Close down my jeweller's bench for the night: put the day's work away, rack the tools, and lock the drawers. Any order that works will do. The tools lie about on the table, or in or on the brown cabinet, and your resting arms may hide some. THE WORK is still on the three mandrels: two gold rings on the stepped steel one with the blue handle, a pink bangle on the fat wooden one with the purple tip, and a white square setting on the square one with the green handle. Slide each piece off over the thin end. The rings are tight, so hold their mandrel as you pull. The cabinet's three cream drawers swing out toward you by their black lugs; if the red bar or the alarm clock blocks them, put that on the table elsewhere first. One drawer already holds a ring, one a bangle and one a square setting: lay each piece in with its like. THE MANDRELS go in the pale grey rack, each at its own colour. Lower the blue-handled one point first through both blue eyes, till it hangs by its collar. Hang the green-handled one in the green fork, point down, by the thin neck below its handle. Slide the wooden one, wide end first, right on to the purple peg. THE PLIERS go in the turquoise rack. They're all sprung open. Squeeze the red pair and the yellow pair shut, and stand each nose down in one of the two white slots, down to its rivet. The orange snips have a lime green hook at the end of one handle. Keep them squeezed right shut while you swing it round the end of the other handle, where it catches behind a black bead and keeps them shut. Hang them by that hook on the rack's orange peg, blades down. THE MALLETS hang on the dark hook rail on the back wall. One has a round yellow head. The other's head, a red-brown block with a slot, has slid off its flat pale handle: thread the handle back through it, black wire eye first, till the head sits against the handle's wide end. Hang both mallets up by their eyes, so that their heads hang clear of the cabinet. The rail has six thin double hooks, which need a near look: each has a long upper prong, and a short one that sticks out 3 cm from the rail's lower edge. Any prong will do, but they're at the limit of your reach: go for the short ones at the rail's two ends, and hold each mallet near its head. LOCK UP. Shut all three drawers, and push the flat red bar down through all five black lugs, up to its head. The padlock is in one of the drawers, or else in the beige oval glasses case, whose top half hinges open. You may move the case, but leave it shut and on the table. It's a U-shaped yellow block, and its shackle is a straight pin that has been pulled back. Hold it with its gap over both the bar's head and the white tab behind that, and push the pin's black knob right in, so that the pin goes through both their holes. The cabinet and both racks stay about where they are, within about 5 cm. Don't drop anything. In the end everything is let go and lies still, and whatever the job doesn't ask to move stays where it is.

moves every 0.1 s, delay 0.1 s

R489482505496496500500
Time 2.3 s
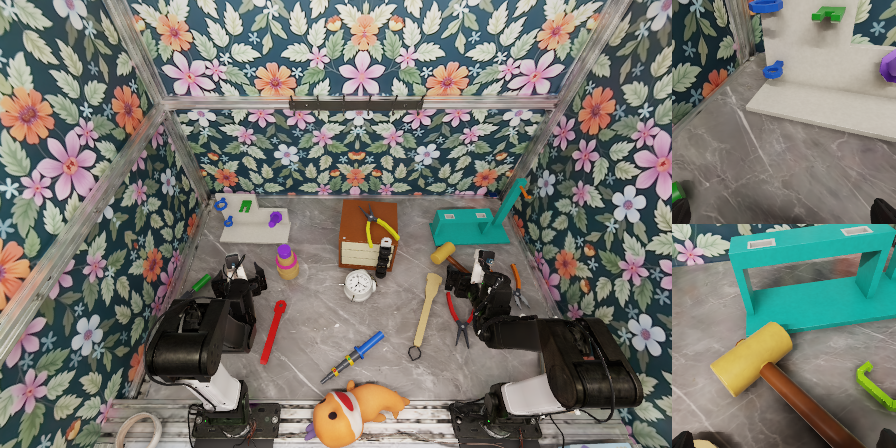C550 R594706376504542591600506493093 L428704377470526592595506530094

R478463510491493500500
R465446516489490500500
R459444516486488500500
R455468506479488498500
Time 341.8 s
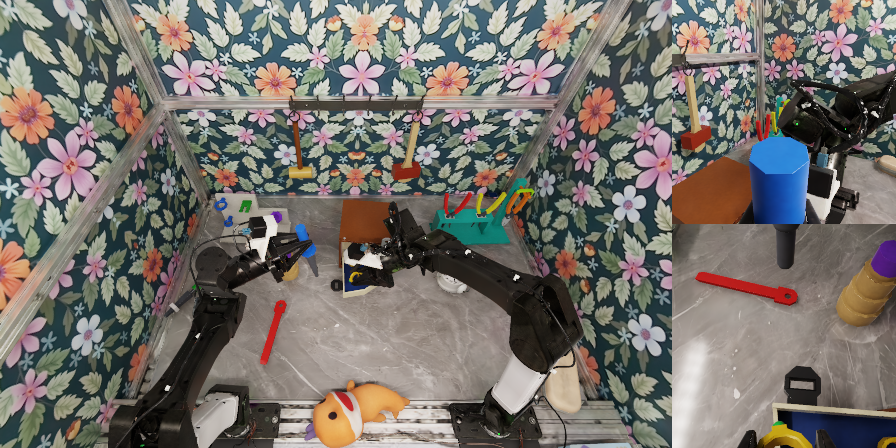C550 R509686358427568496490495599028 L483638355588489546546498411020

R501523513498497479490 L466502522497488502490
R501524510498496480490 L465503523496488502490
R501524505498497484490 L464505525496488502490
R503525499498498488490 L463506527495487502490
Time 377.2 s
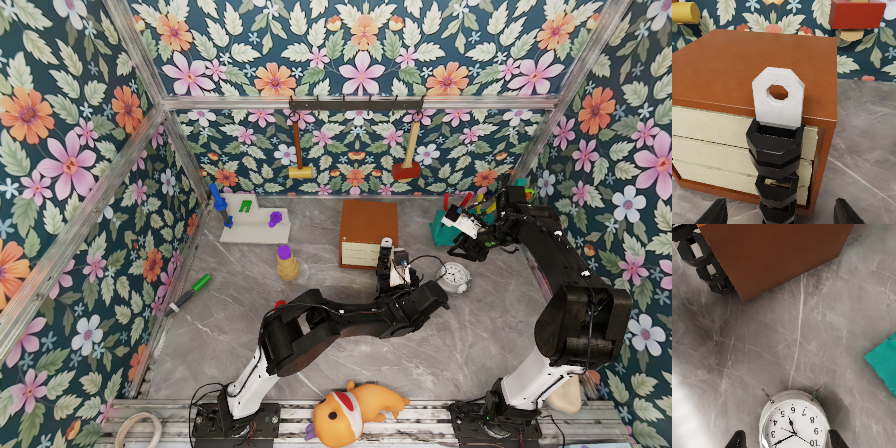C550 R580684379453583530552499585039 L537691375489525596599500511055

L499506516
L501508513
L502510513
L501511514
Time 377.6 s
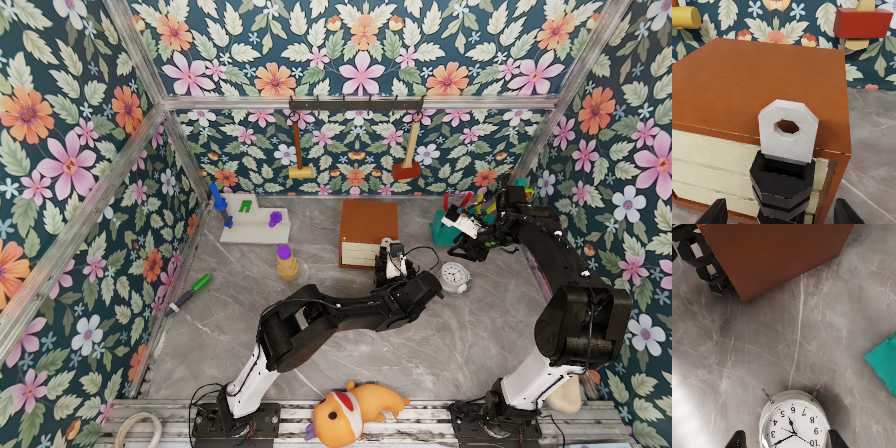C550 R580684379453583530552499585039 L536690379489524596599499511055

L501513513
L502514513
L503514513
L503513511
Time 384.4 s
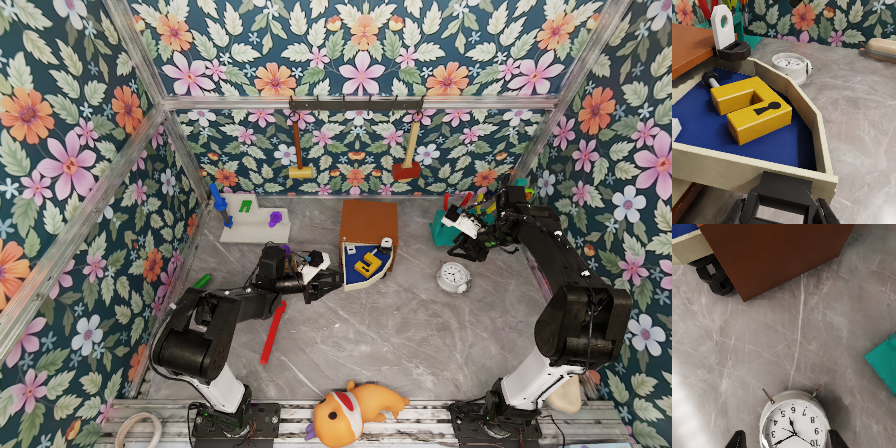C550 R580684379453583530552499585039 L502694359595525520522496402035

L498501502504501501500
L498501502504501501500
L499501502504500501500
L499501501503500501500
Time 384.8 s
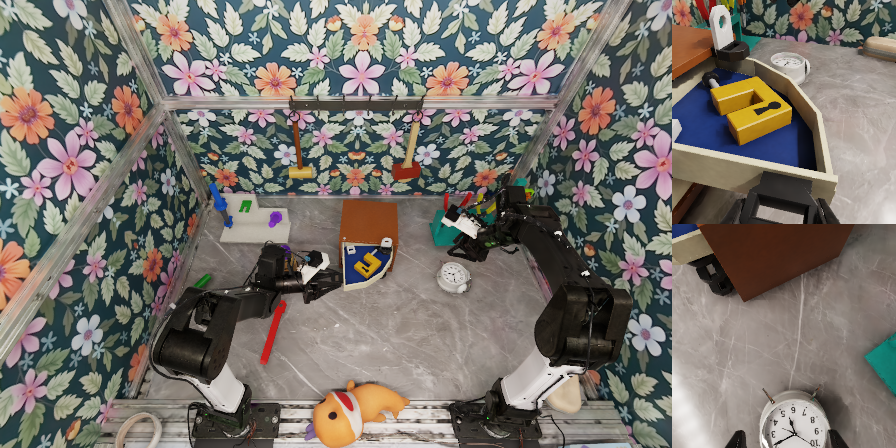C550 R580684379453583530552499585039 L502694359595524519520498402035

hold
hold
hold
R486500495496501497500 L500500501501499500521
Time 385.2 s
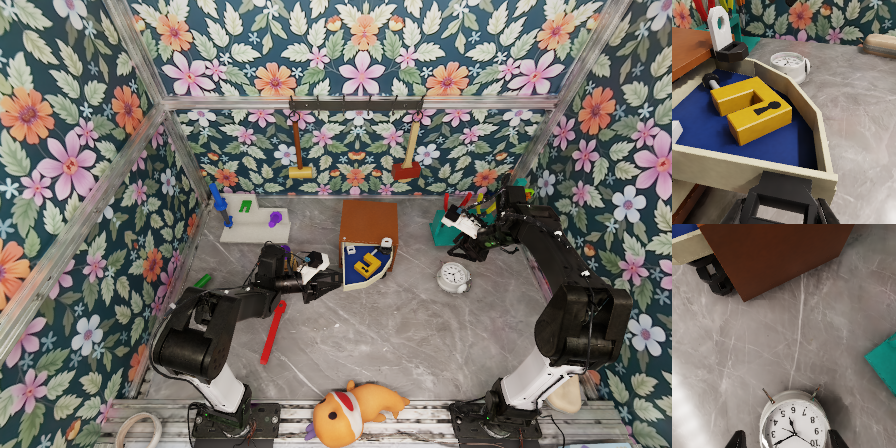C550 R580684379453583530552499585039 L501694359595524519520500402035

R472500491493503495500 L500500501501499500521
R461499486490504493500 L500499501500499500513
R459497484489506492500 L489495500
R463494485490509491500 L477492497
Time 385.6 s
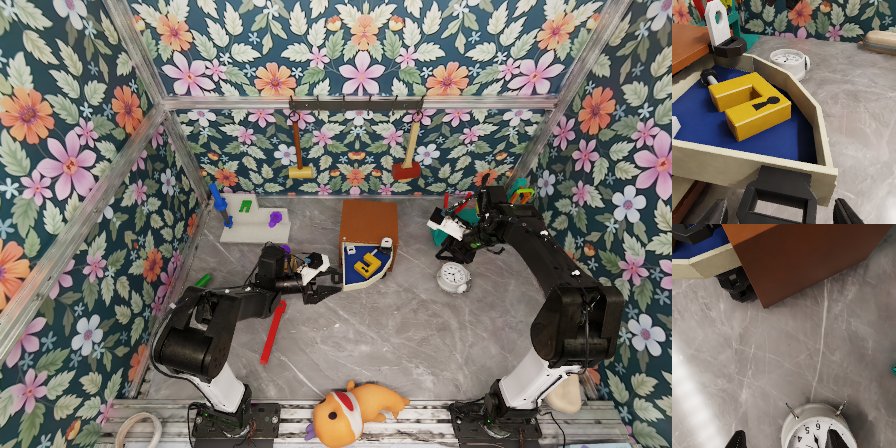C550 R567686375456587521551504586039 L501695359595526520520500402055

R467491488491510491500 L470489495500499500500
R467490488493511491500 L469488492499500503500
R467493488494511491500 L471490492497501505500
R467497488494511491500 L471493494495501507500
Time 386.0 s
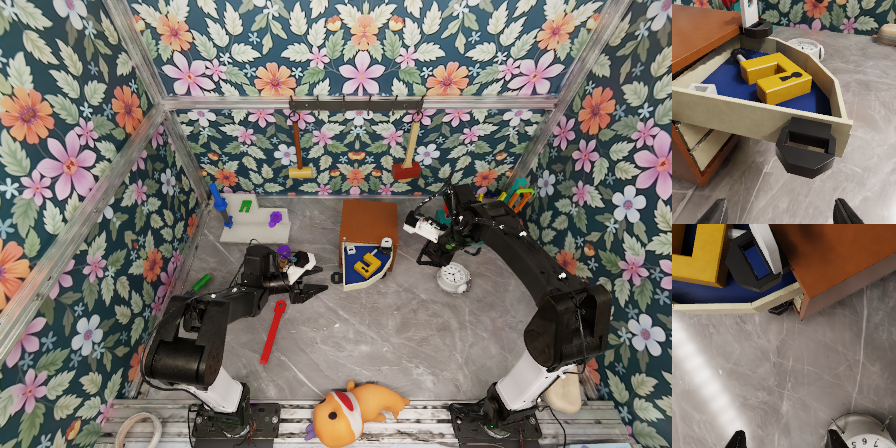C550 R554683370464592517555506583039 L489695360592530525527498404055

R466498490495511491500 L470495498494500508500
R465499493496511491500 L470498497492499510500
R465501495496511491500 L470500497492498510500
R464501497497511492500 L469502498491497512496
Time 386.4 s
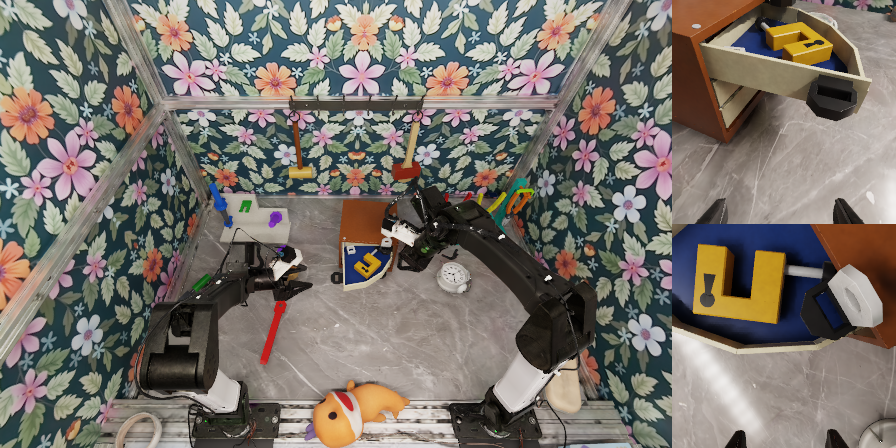C550 R540682365471595515559505581039 L478695362587541526531496405055

R464500500499511492500 L467505499490496513500
R465500502500510493500 L468507500489496513500
R464499508500509493500 L467509500488495513500
R464500513500509494500 L467509499488495513500
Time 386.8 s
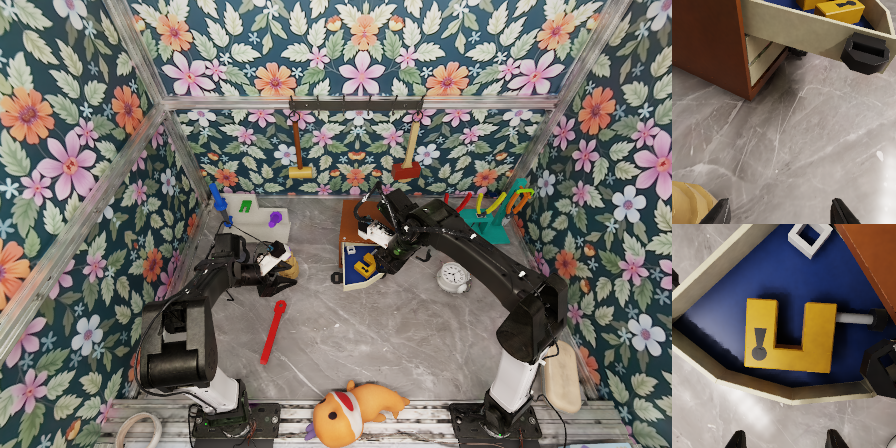C550 R527681364477596515563503577039 L467697364580554528537493407052

R465501516501508494500 L467507500489495513500
R480503510500507495500 L463507502489494514500
R493504504500505495500 L460507503488494516500
R503503501499504496500 L467506502489494513500
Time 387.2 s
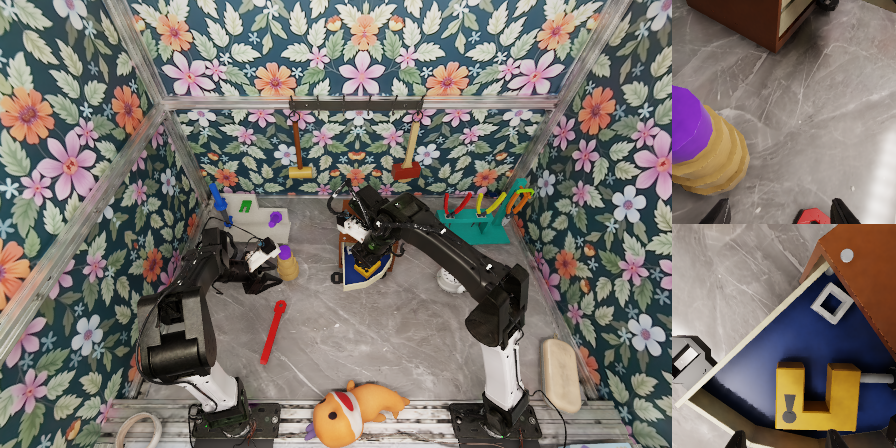C550 R517682367479597516566502575039 L455700367569567527545491411052

R504501503500503497500 L466506501489494514500
R501500504501502498500 L464507501488493514500
R501500505501502498500 L467505502489494512500
R500501504 L464505504489493513500
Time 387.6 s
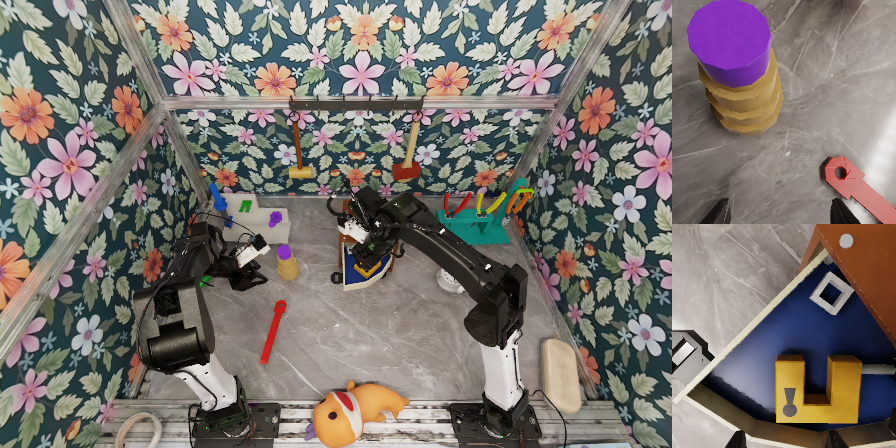C550 R518681367481597517568501574039 L443702369556579525552490415052

R500503502 L462506503488493514500
R500503500 L467504502490494513500
L464505502489493514500
L462505502488492514500
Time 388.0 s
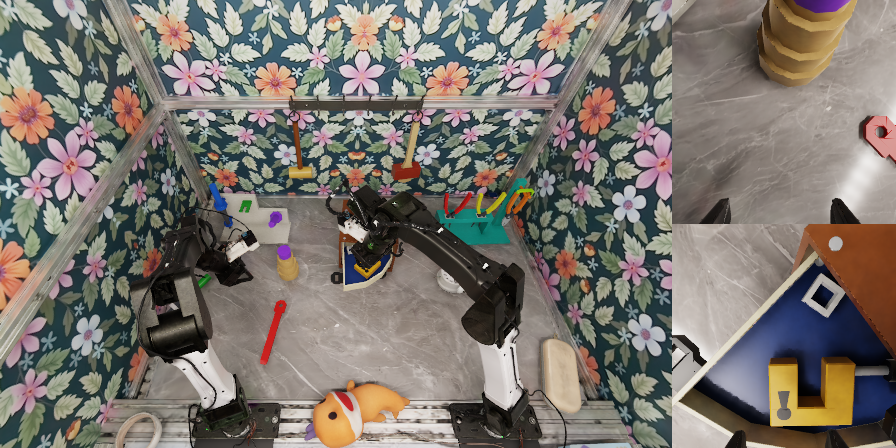C550 R518682368483597516569500573039 L432705371543588521558490419052

L466504503490493512500
L463505503489491513500
L461505501488491514500
L466503502489491513500
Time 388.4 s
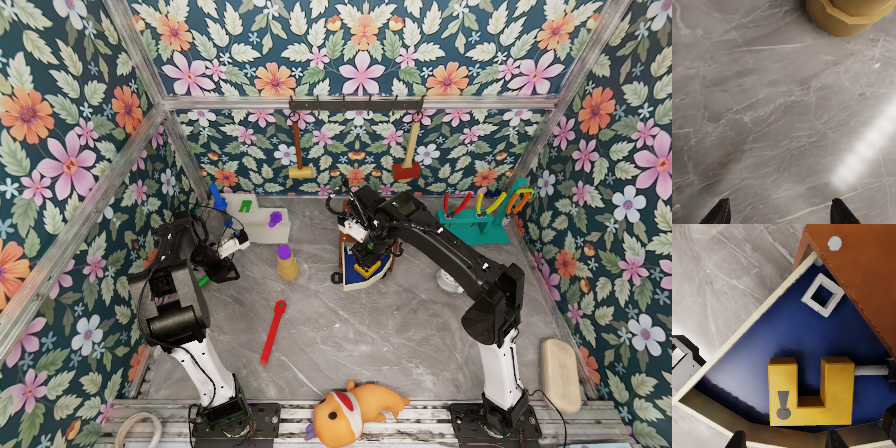C550 R518682368483597517569500573039 L421707373530594515564492424052

L464504502489490513500
L465503500489490513500
L466503501489490512500
L476501499492492509500
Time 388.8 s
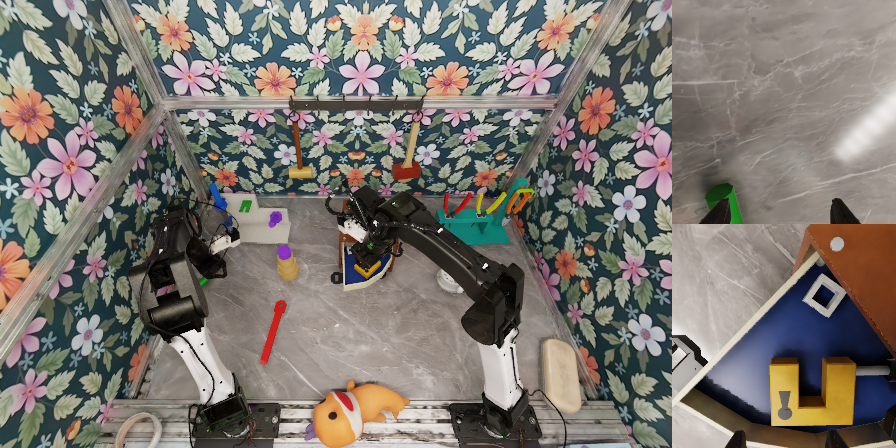C550 R518682368483597517568500573039 L410709376516598509570495428052

L480501498493493508500
L483500498493493507500
L483499500494493506500
L484499500495493505500
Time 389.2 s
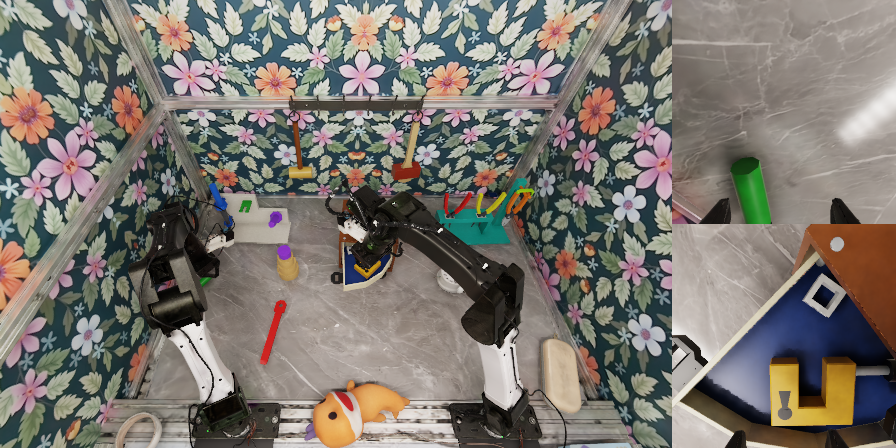C550 R518682368483597517568500573039 L404710376508600504572497431052

L487499498495494505500
L489498499496494504500
L490498500496495504500
L490499500496495504500
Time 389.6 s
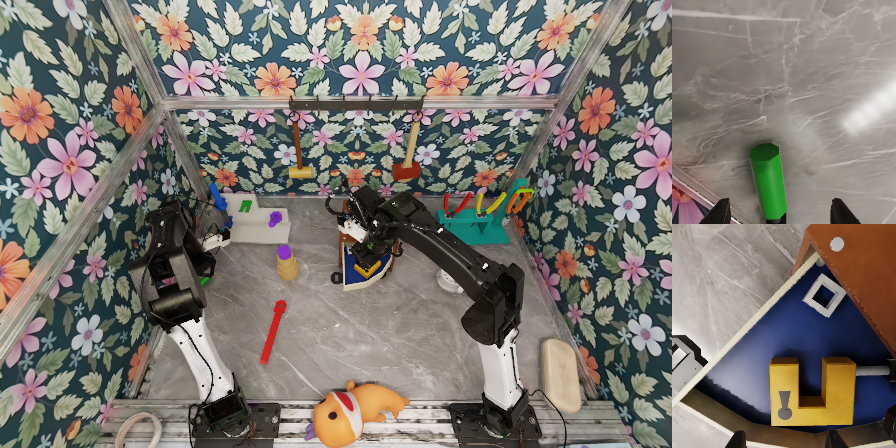C550 R518682368483597517568500573039 L400711377503600501574499433052

L491499500496495503500
L494498499497495502500
L497497498498495501500
L499497498498496501500
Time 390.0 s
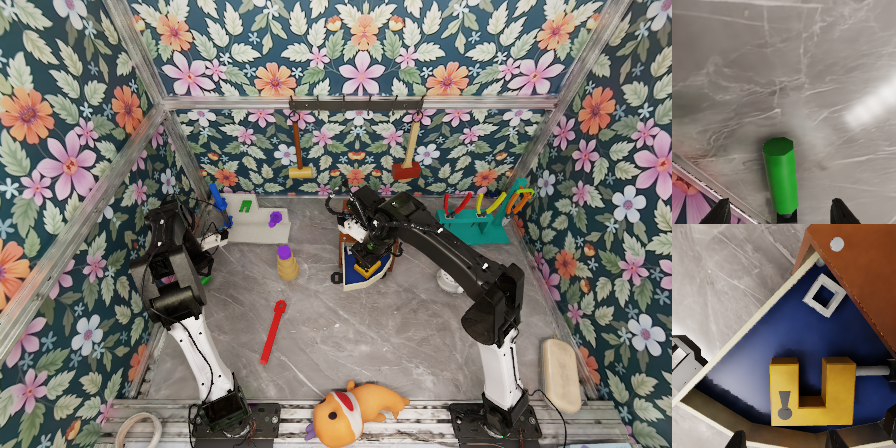C550 R518682368483597517568500573039 L398711377500600499575499434052

L499497498499496500500
L500497498499496500500
L500497499499497500500
L500497500
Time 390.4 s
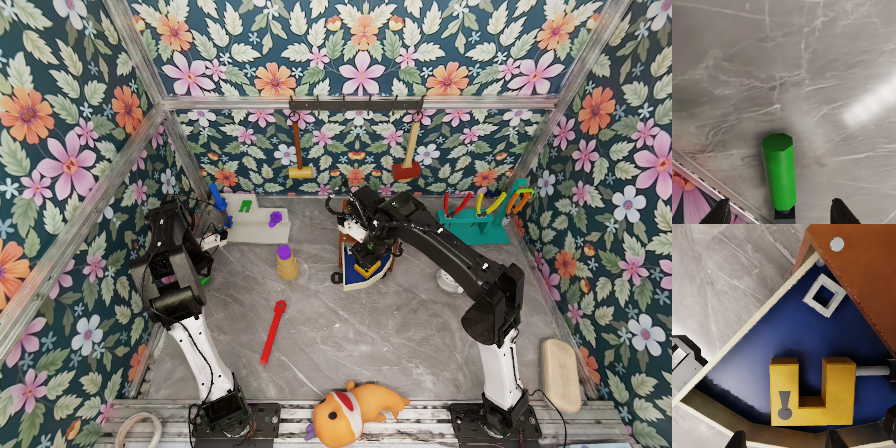C550 R518682368483597517568500573039 L398711376500600498577499436052

hold
hold
L501502499
L500502500
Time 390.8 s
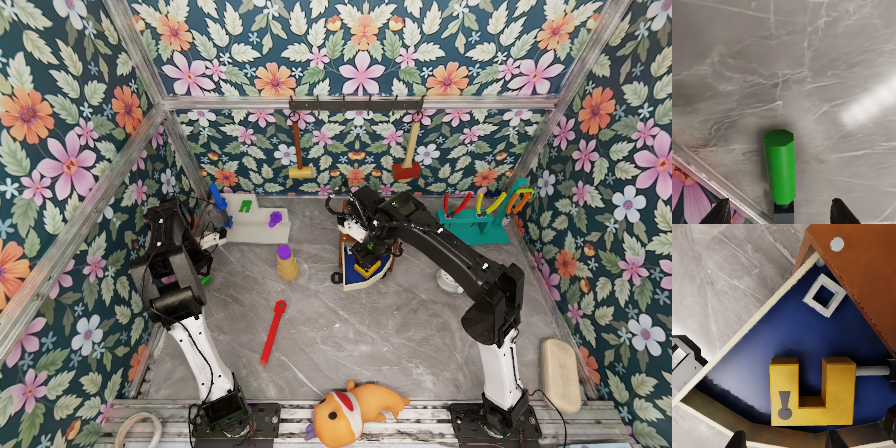C550 R518682368483597517568500573039 L398710377500600498577499437052

hold
hold
hold
hold
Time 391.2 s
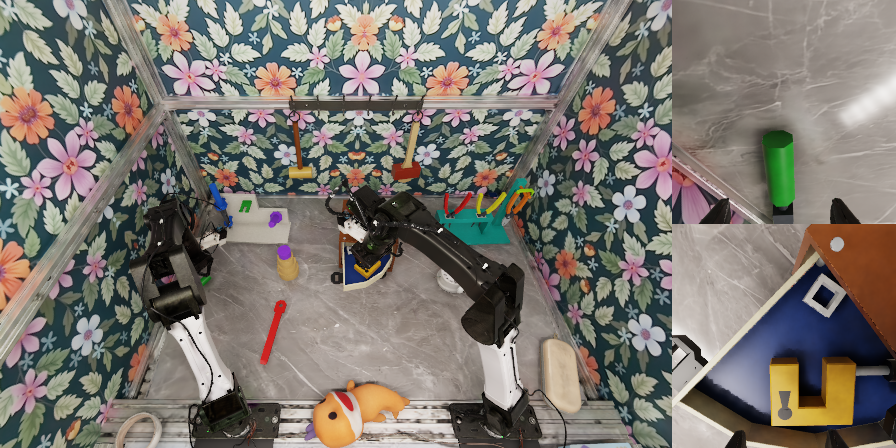C550 R518682368483597517568500573039 L398710376500600498577498437052

hold
R498512503
R496521505
R495528506
R496529505
R497521504
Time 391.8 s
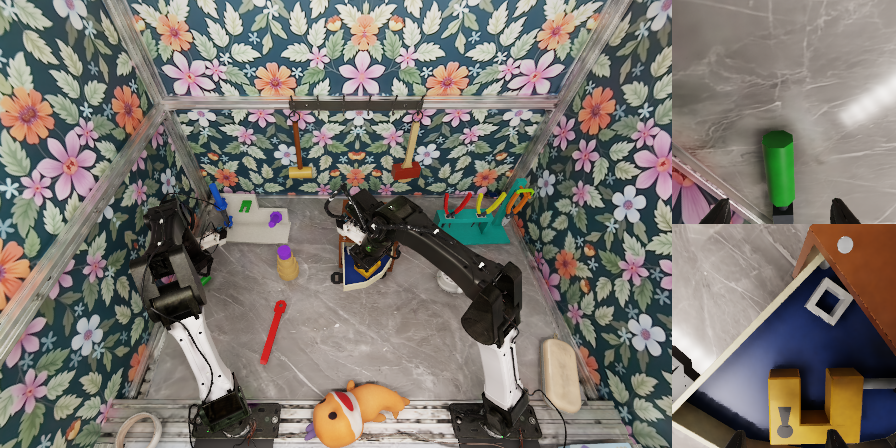C550 R517687369483597517568500573039 L398710376500600498577498437052

R497518504
R497517503
R498518503
R499519502
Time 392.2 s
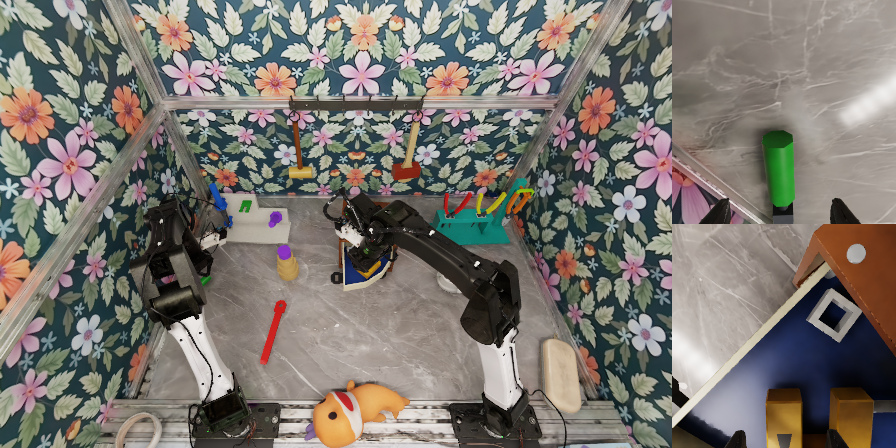C550 R516690370482597518568499573039 L398710376500600498577498437052

R499519501
R499518501
R500518501
R500516500
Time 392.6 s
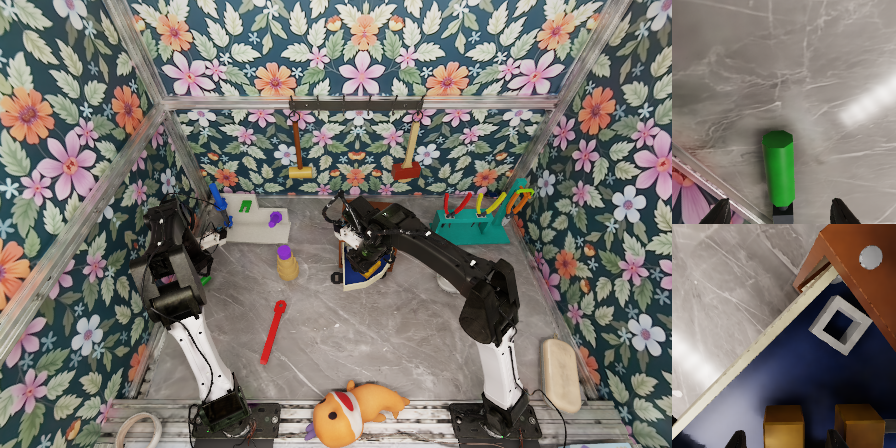C550 R515693371482597518568499573039 L398710376500600498577498437052

R501513499
R501511499
R502509498
R502510498
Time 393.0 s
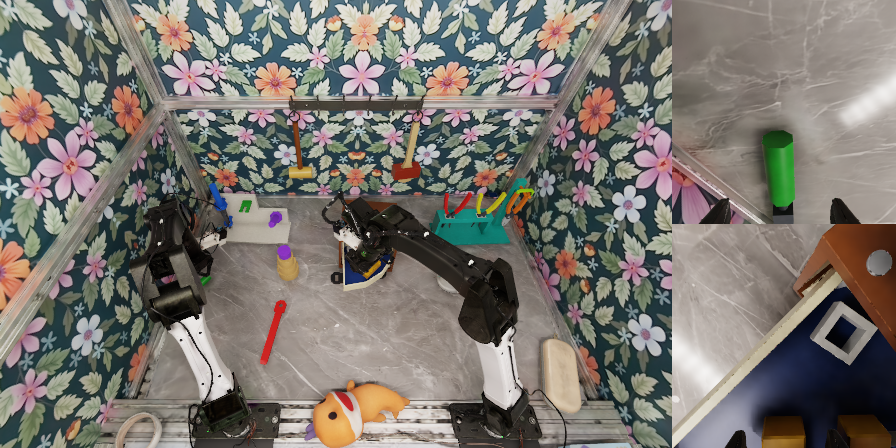C550 R515694371482597518569499573039 L398710376500600498577498437052

R502510498
R502508498
R501505499
R501502499
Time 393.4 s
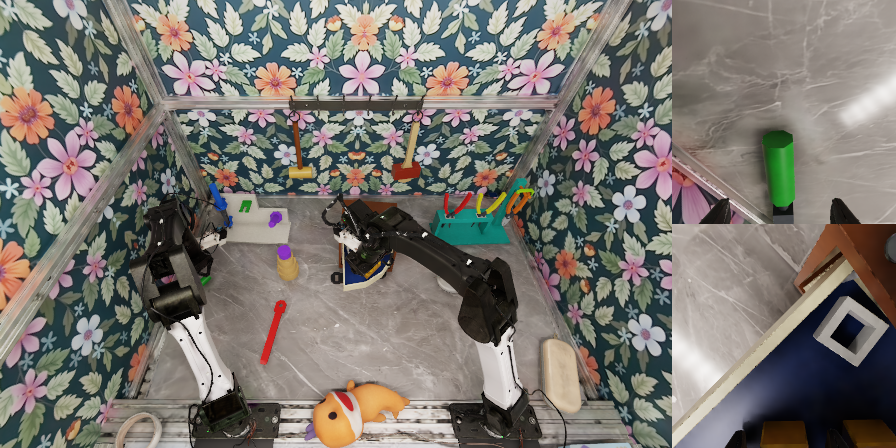C550 R515696371483597517568500573039 L398710376500600498577498437052

hold
hold
R500499500500500500461
R500499500501500500461
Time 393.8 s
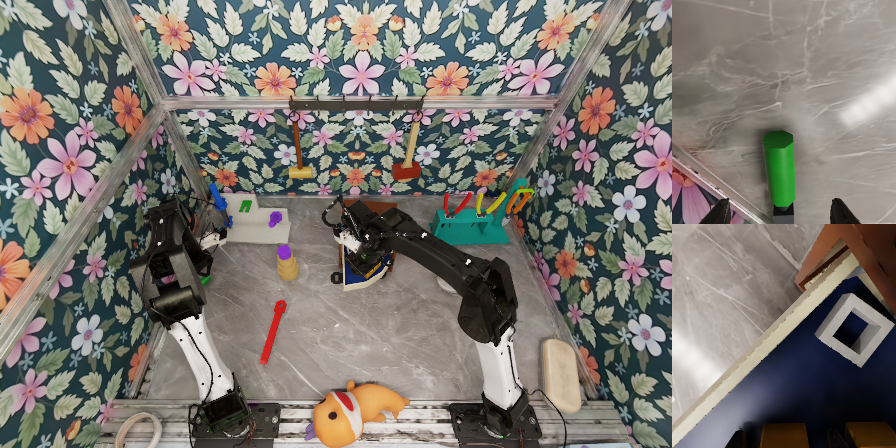C550 R515697371483597517568500573020 L398710377500600498577499437052

R500499500500500500481
R500499500500500500481
R500499500500500500480
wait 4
R496496498
R492493495
R488491492
R487489490
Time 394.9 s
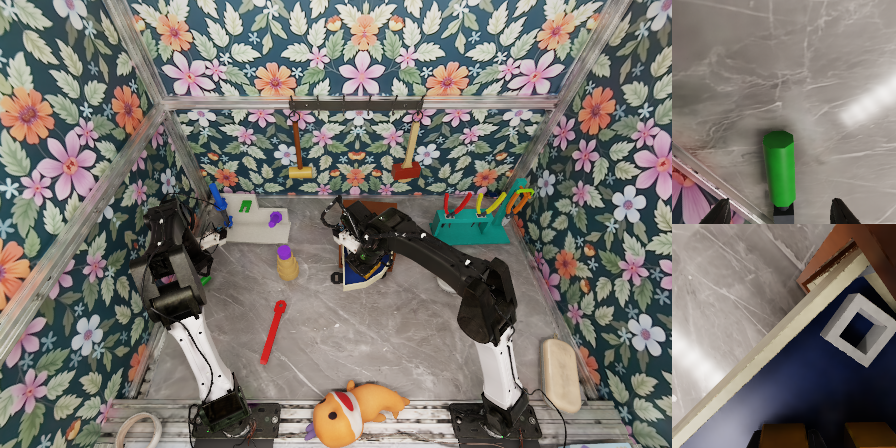C550 R513696369483597516568500574020 L398710377500600498577499437052

R491484492
R496481495
R499470495
R501462492
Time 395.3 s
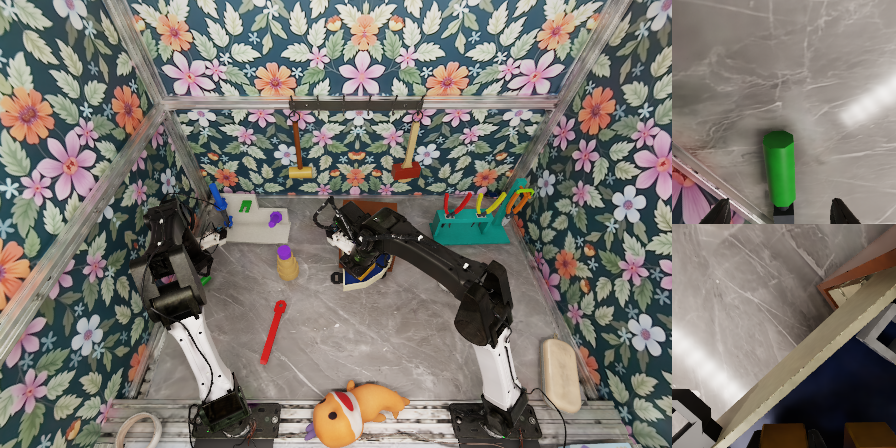C550 R510691367482597517567500574020 L398710377500600498577499437052

R515468484500506499490
R530477478499511499490
R540486476498513498490
R543480478500516500490
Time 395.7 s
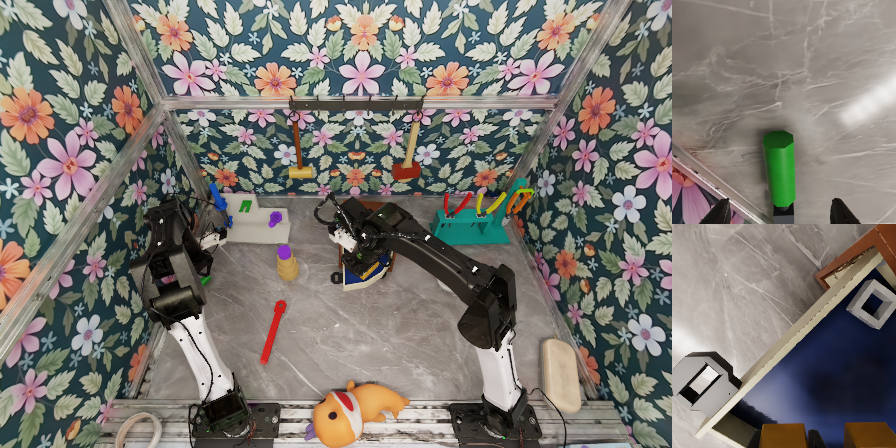C550 R515687361486598514571500570020 L398710377500600498577499437052

R542477483503517503490
R543481485504518503490
R543490487504519503490
R541498489505520503490
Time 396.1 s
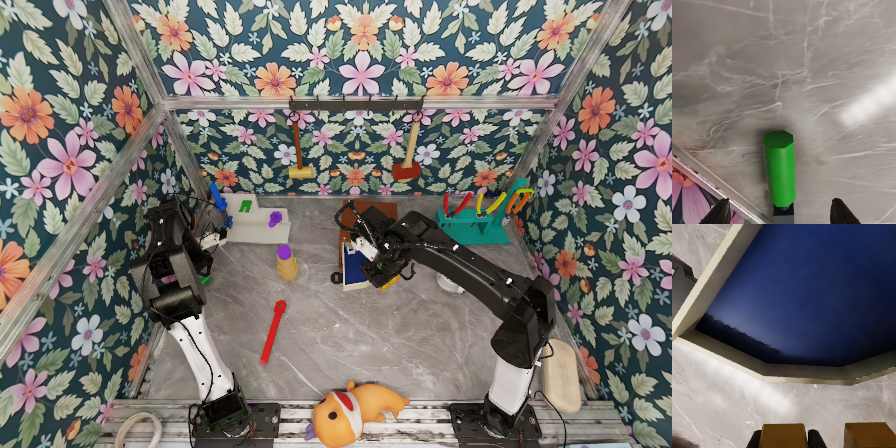C550 R528684353489598516580500559020 L398710377500600498577499437052

R538503490504519503490
R534511493505518503490
R529516497505517503490
R525519498506516503490
